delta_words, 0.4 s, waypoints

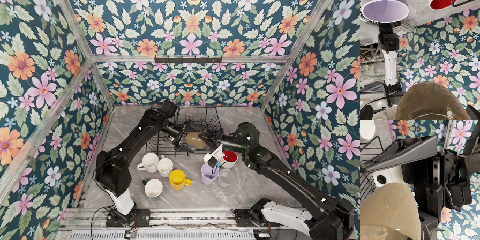R 94 574 377, -91 18 37, -20 -98 -2, 4. L 69 617 380, 87 42 -26, 37 -18 91, 96. Camera 899, 0 77 63, 100 0 0

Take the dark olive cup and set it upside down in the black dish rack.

R left 1 tipaway 0 close 4 L up 2 away 8 tipaway 2 ccw 1 close 41
